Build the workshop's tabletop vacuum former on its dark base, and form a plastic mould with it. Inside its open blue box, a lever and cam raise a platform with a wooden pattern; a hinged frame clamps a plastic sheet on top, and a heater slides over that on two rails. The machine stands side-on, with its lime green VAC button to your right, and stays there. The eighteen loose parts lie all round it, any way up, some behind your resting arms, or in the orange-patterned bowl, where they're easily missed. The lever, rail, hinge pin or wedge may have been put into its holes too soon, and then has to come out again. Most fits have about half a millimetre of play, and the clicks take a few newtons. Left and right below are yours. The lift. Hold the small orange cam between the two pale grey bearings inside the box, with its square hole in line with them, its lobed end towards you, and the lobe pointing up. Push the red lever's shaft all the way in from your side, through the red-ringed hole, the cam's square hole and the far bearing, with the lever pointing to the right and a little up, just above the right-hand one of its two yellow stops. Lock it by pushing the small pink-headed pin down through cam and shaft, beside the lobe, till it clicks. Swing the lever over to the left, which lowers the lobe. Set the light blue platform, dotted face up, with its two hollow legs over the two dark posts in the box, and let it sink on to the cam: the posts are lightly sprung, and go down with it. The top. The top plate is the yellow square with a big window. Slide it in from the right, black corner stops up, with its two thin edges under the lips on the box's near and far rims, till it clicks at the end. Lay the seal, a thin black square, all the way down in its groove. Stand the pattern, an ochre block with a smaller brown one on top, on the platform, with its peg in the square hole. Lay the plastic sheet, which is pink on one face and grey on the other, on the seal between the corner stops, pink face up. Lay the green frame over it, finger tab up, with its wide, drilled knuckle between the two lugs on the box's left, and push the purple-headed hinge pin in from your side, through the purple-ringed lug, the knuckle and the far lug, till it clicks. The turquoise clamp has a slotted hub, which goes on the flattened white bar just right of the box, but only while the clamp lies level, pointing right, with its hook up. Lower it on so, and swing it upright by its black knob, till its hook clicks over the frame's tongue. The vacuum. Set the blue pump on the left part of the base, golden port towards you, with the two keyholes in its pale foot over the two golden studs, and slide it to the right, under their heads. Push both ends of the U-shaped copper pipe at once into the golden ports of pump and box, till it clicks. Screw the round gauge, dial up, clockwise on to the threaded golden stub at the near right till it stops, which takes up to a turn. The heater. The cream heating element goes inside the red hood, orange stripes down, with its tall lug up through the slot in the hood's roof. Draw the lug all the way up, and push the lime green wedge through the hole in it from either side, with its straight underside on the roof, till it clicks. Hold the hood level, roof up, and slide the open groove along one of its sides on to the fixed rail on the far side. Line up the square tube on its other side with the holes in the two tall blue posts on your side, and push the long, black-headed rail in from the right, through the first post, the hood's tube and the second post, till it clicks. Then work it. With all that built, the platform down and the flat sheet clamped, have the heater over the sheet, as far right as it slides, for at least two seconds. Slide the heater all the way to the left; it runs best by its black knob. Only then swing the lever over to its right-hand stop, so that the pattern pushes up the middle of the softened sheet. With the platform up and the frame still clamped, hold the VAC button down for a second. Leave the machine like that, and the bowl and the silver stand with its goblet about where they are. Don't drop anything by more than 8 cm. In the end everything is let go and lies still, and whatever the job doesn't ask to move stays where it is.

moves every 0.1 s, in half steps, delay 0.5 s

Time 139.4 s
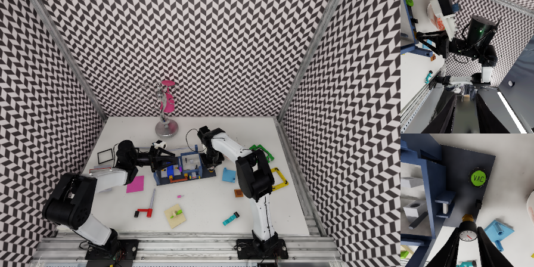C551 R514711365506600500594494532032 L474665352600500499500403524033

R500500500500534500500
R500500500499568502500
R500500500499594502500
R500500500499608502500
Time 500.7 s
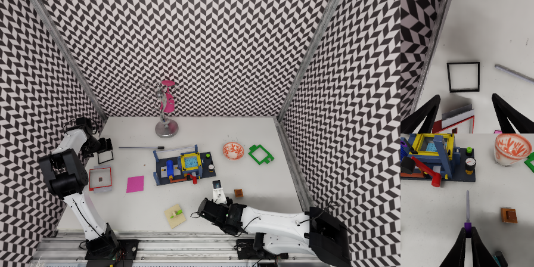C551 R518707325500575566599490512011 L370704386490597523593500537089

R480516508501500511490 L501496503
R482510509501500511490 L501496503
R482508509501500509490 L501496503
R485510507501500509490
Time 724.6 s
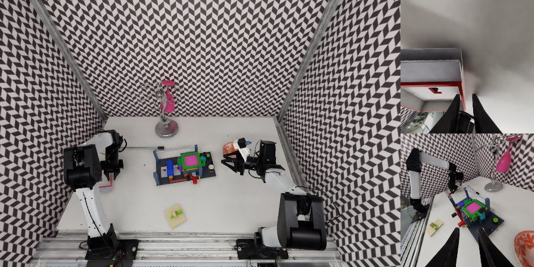C551 R523672356410526536542527587033 L388716354477588459589537528021

L489494513509502503500
L489494513508502503500
L492494512508502503500
L497494509
L500494506
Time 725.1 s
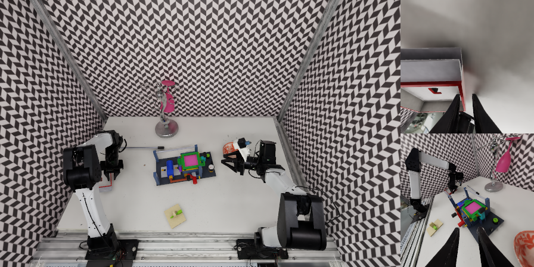C551 R523672356410526536542527587033 L388716354476588460589537528021

L502496501
L503496499
L503498499
L503498497
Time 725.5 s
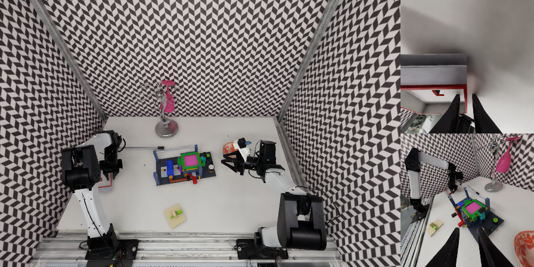C551 R523672356410526536542527587033 L386716355475589462588537529021

L503498497
L503498497
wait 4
L501500496498500499492
L501500496498500499492
L501500498498500499495
hold
hold
hold
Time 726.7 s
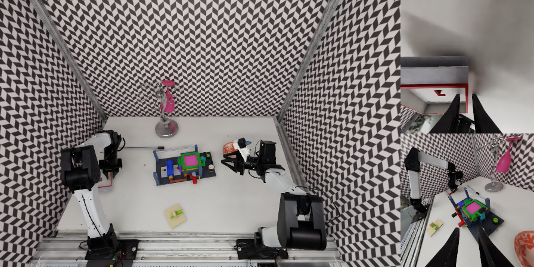C551 R523672356410526535542527587033 L386715356475590464588537529019

L499500502500500500495
L499500502500500500495
hold
hold
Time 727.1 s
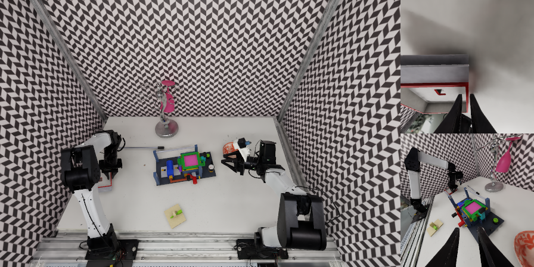C551 R523672356410526535542527587033 L386715355475590463588537529013

hold
hold
hold
hold
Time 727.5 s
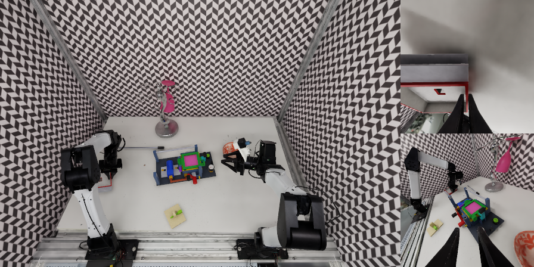C551 R523672356410526535542527587033 L386715355475589463588537529007

hold
hold
hold
L500502500500500500494
L500502500500500500494
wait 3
L500488500
L500472500
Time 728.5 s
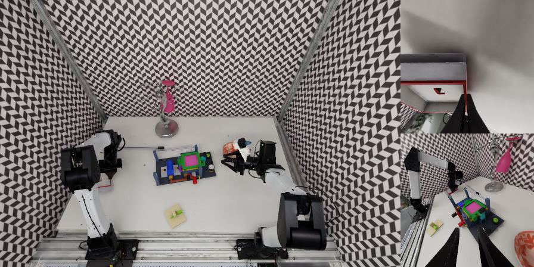C551 R523672356410526535542527587033 L386715355475590463588537529003

L500458500
L501448498
L502442494
L501436492
L501448490
L501462490
L501476490
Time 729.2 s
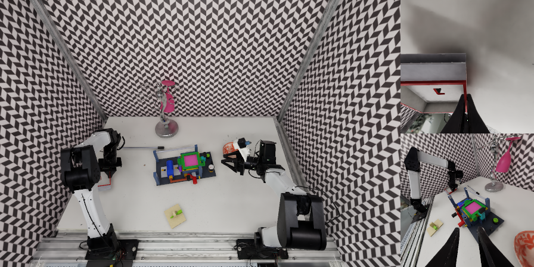C551 R523672356410526535542527587033 L386713356475590463588537529003

L501482492
L501484496
L501484496
L501486498
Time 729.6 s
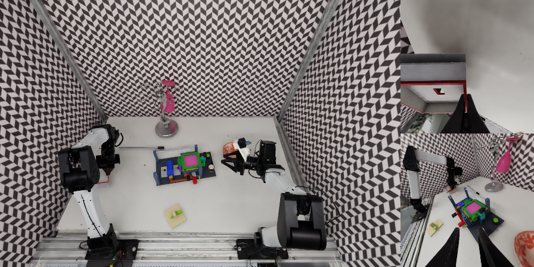C551 R523672356410526535542527587033 L386706356475590464588537529003

L500488500
L500494500
hold
hold
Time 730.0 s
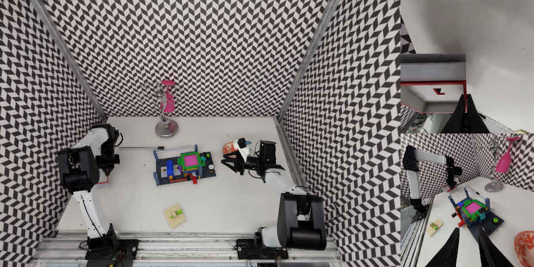C551 R523672356410526535542527587033 L386706355475589462588537529003

hold
L497486522506500500498
L494470542514500503498
L490442573527500503498
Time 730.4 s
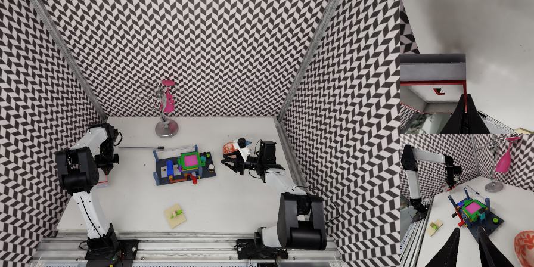C551 R523672356410526535542527587033 L386704355475590463588537529003

L488428585532500505498
L489416587534500505498
L494414587534502505498
L501414578533504503498
L507418572532506500498
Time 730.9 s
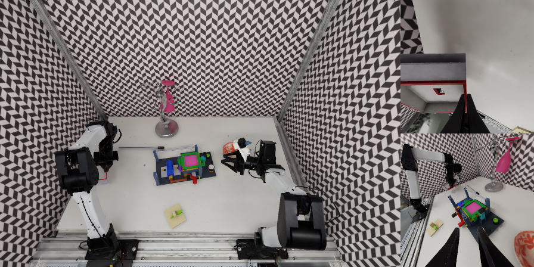C551 R523672356410526535542527587033 L385699360474591469588536531003

L539448553522520491498
L568474536512532483498
L564508516500530483498
L575508511500536481498
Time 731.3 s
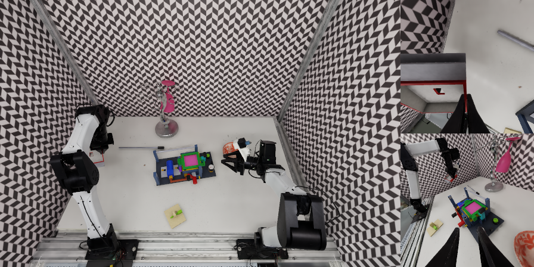C551 R523672356410526535542527587033 L383680374470595493587530540003

L580504508503540478498
L564500509506532483498
L574498513509536480498
L581500511510540478498
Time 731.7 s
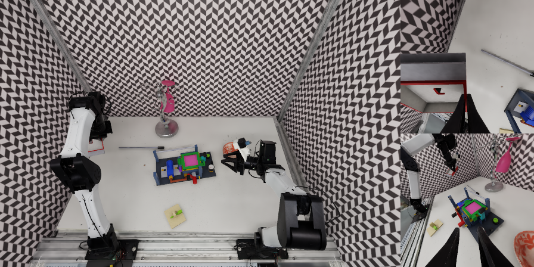C551 R523672356410526535542527587033 L387668382473596509590522537003

L566506512508532482498
L573504514511536480498
L582502513514540477498
L593502506515546475498
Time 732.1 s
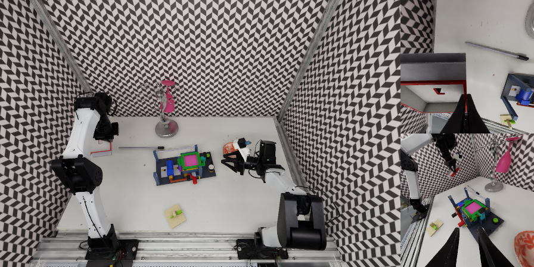C551 R523672356410526535542527587033 L398669380483598510597515521003

L602498503516550472498
L605494502519552470498
L604496500519552469498
L603496495517552468498
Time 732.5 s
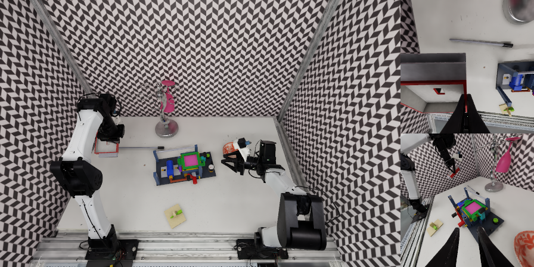C551 R523672356410526535542527587033 L407669377493599510600506505003

L602496493517552468498
L601494488520552467498
L600494486520552467498
L577494499518538472498
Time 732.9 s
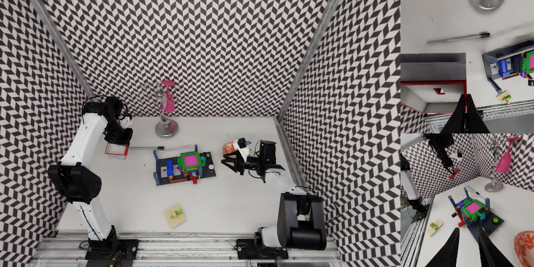C551 R523672356410526535542527587033 L420668373507599512598495482003

L572492506520536473498
L565496507519532475498
L566498504519532475498
L558496509518526479498
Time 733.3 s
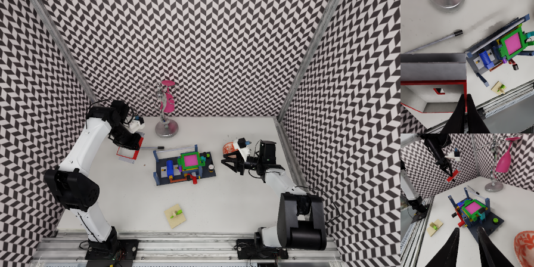C551 R523672356410526535542527587033 L433668366522597511590484459003

L552494514518524479498
L549496517518522479498
L547498516515520480498
L546496514515520480498
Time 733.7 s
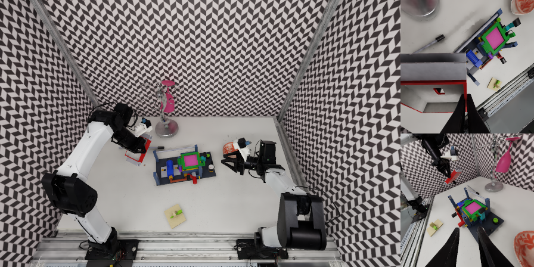C551 R523672356410526535542527587033 L441667362532594510581478445003

L545494516517518481498
L544496513517518481498
L544494513515518480498
L539494515515514482498
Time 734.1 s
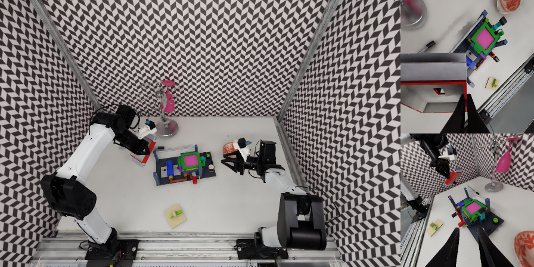C551 R523672356410526535542527587033 L445667361538592509574476437003

L533494520513512486498
L529496520511508487498
L527496520511508487498
L527496520511506487498
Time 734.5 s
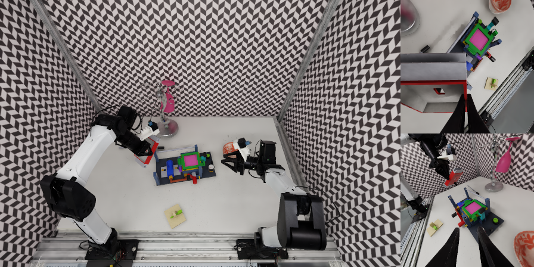C551 R523672356410526535542527587033 L448667360542591509569475432003

L527496520511506487498
L523496519510506489498
L516496514507504492498
L509498511506502496498
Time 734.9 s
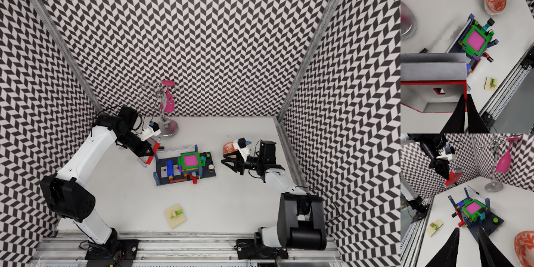C551 R523672356410526535542527587033 L450667360543590509567475430003

L504502506
hold
hold
hold
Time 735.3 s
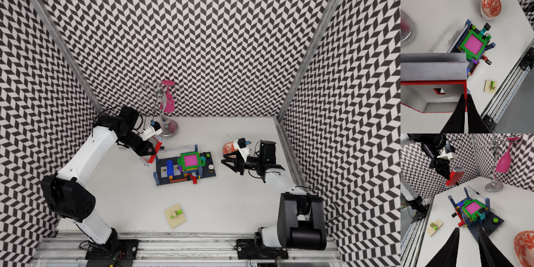C551 R523672356410526535542527587033 L452666361547588511564474428003

hold
L520500496506512494498
L542502493512526485498
L561500495520536479498
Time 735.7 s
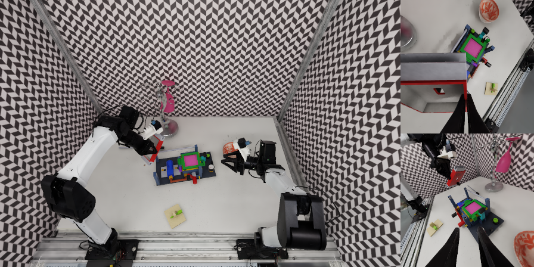C551 R523672356410526535542527587033 L453666362549586512563475427003

L570494501525540475498
L570490507531540472498
L569486509533540471498
L570486507534540469498
L570484505536540470498
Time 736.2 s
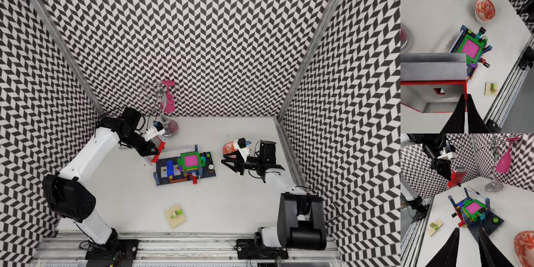C551 R523672356410526535542527587033 L456668361552585510557474422003

L569484502536542468498
L566482499536542468498
L565482497536540468498
L564484492534540467498
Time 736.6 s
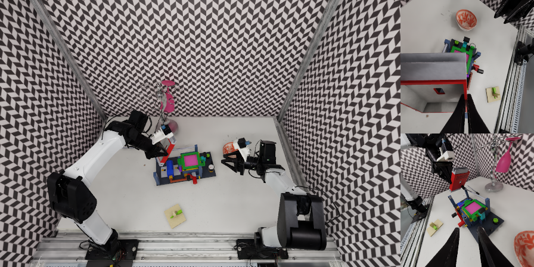C551 R523672356410526535542527587033 L466669360563577508538478410003

L563484488534540467498
L560484487536540468498
L556484483537540466498
L555486481535540465498
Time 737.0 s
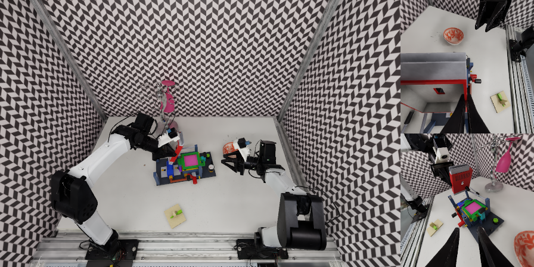C551 R523672356410526535542527587033 L475668359574567505517489402003

L552486478535540465498
L551484475535540465498
L548488472535538465498
L545492469533538465498
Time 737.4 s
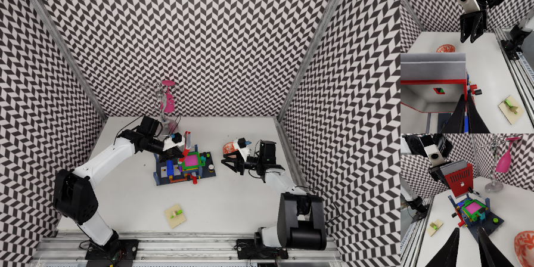C551 R523672356410526535542527587033 L484667356583556500498503400003

L541504467533538465498
L539510467533538465498
L532528473527532469498
L525538481521524476498
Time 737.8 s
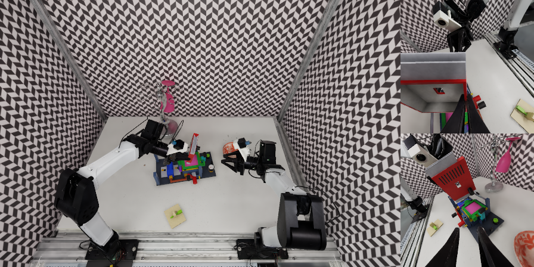C551 R523672356410526535542527587033 L491666352590544492481521404003

L518538489517516482498
L515530494513512486498
L518520496510508489498
L520514496505506491498
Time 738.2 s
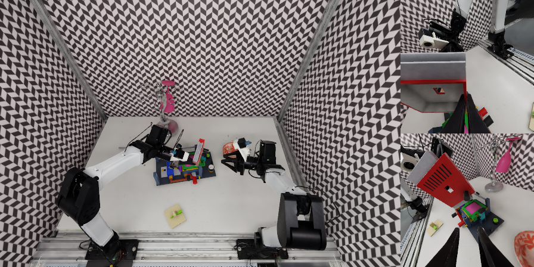C551 R523672356410526535542527587033 L496667346593532481469539413003

L520514496502504494498
L520516498
L519518500
L519520500494500500498
